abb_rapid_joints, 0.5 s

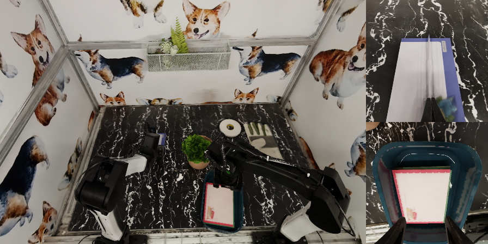R joints 46 89 70 -70 0 58, 181 -104 120, -1 0 -100, -18 -98 0, 54. L joints -19 101 47 7 -11 -12, 413 198 48, 69 -3 -72, -6 -100 -1, 2. Camera -121 66 894, 64 -1 -77, -2 -100 -1
T_ROB_R: MoveAbsJ [46.2,89.4,69.5,-69.9,-0.3,58.4], vmax, fine, tool0;
T_ROB_R: g_MoveTo 53.7;
T_ROB_L: MoveAbsJ [-19.5,100.6,46.8,7.0,-11.0,-11.5], vmax, fine, tool0;
T_ROB_L: g_MoveTo 2.3;

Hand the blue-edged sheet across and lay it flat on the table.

T_ROB_R: MoveAbsJ [46.2,89.4,69.5,-70.2,0.0,58.4], vmax, fine, tool0;
T_ROB_R: g_MoveTo 53.5;
T_ROB_L: MoveAbsJ [-19.0,104.3,51.6,10.2,-14.1,-12.9], vmax, fine, tool0;
T_ROB_L: g_MoveTo 0.0;
